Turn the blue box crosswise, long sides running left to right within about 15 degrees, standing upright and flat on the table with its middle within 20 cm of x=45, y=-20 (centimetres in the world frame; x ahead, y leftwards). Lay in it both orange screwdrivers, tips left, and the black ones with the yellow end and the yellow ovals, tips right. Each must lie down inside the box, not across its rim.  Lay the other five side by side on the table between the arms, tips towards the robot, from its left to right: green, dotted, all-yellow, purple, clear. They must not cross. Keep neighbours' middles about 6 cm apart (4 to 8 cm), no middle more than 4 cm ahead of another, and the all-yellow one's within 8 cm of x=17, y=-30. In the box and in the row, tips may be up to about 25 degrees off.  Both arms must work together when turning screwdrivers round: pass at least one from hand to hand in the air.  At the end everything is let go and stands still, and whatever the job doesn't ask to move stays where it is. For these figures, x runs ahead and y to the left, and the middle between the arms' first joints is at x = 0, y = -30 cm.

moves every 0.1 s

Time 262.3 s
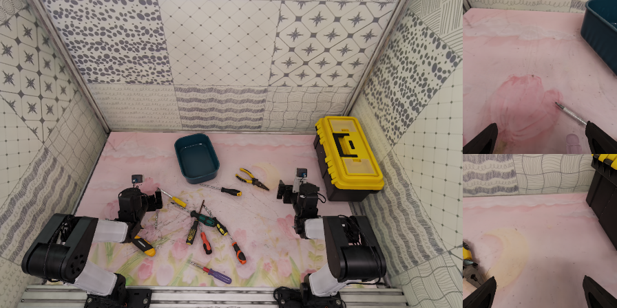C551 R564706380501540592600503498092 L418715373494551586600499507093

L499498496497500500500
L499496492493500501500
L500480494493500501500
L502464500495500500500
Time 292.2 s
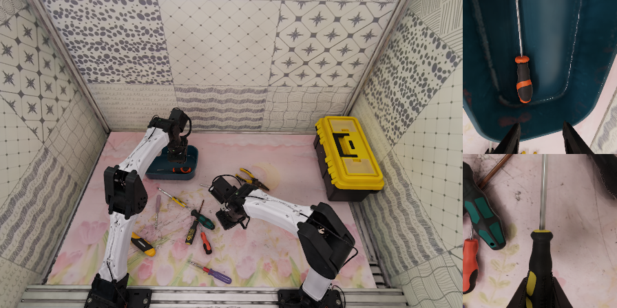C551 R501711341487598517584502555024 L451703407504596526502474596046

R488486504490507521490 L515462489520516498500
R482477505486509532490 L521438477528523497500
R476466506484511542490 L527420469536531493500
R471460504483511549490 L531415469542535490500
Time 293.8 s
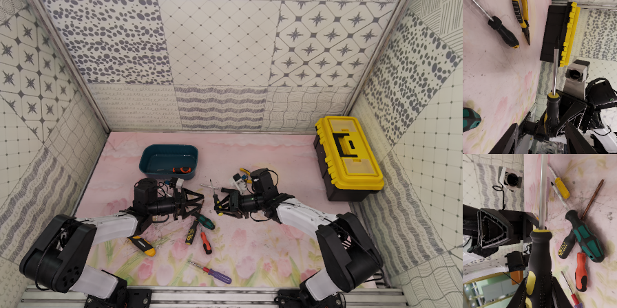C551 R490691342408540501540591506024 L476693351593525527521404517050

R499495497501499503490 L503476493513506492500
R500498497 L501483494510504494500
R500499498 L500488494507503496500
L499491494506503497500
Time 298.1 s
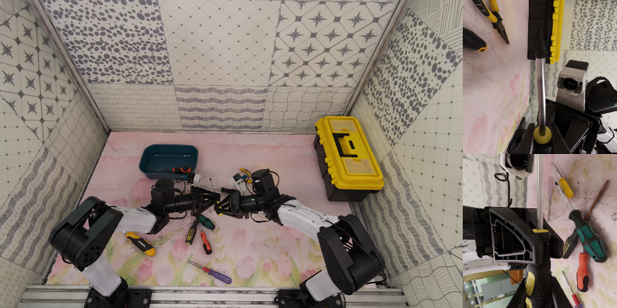C551 R490690342408538501538592507027 L492690353596514525514401504017

R501503498497500499527 L500503499
R508503497498499498519 L499504499496500501490
R516503496499499496500 L497503499493499500490
R531497496501499496500 L492504498490500501490
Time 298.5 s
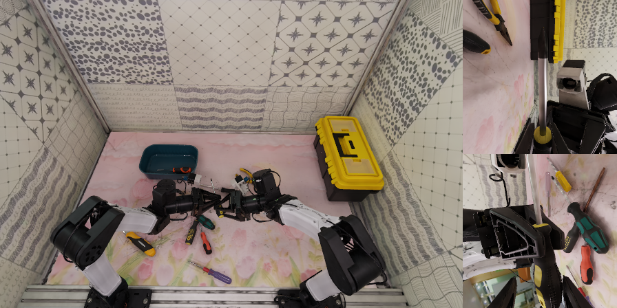C551 R492690341407538499538592498050 L492693353596517525517401501017

R543490496504498496500 L487505497489500502490
R555489496508496489500 L477498499489507506490
R561493492509494482500 L468487502490514508490
R568505489512491470500 L463472509493525514490
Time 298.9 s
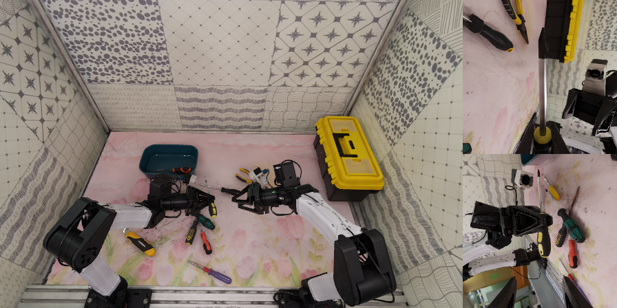C551 R508683345411544505544590501050 L485695356594527519526404508017

R574517484513490460500 L463465510493534519490
R579529484514489452500 L462471503494541526490
R582534486514489448500 L455482499492545533490
R585536489514489446500 L447489504500546539490
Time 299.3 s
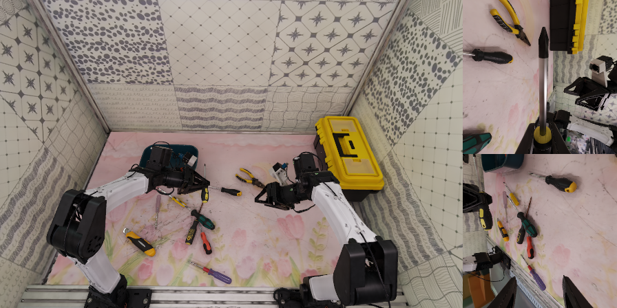C551 R527685346429570512571570509050 L481688365592539506539408496017

R587536493514489445500 L438485512511548542490
R586535493512489446500 L432481514524551542490
R584536492509490447500 L427483513533553542490
R570534488504491456500 L424491510537555543490
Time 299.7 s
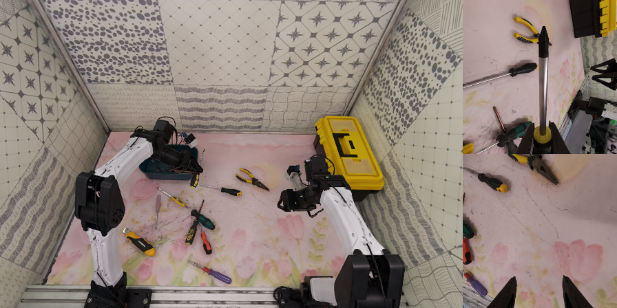C551 R549692347467591523594530517050 L474685377578562495558425468017

R557529488501491464500 L425500507536553542490
R538518491499491474500 L430508503529546542490
R525511493499491482500 L439514503522536541490
R516508493498491487500 L444517510519532538490
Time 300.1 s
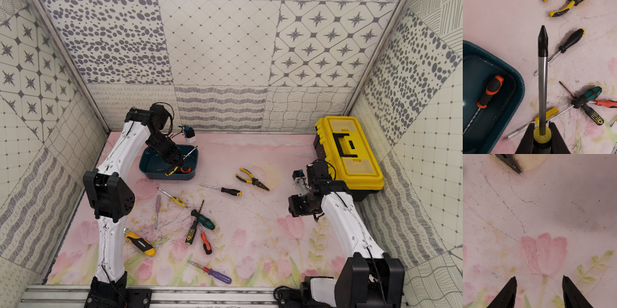C551 R561698346489596525598507518050 L454686387540592501548479415017

R512507492497492490500 L445518518518530535490
R509508490496492492500 L444521527516533531490
R509508490496492492500 L445524536514536528490
R507507490496493494500 L449527535510533523490
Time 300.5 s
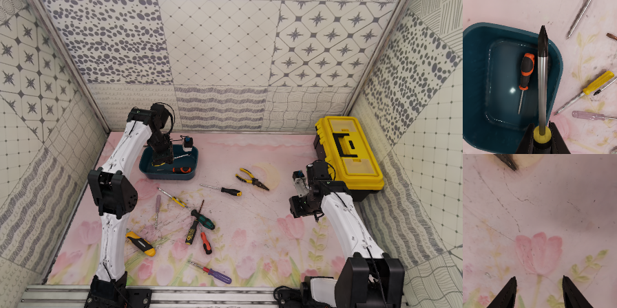C551 R562699345493597525598502520050 L440694396513599509515507401017

R504505492497494496500 L454528528506528519490
R502503494497495498500 L468531513500518513490
R501502496498497499500 L481534505496511508490
R500501498 L490544499491504504490
